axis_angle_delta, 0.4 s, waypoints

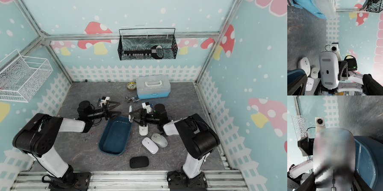R 312 -13 139, 22 96 -16, -10 -14 -98, 55. L 354 76 159, 32 -95 -7, 4 -6 100, 93. Camera -53 -78 797, 63 0 -78, 0 -100 0

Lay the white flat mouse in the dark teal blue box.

right position: 0.3 1.6 3.5; rotation: 0.76 -0.64 -0.14 8.7; gripper: 1.4
left position: 0.0 -2.5 1.6; rotation: -0.72 -0.23 -0.65 4.1
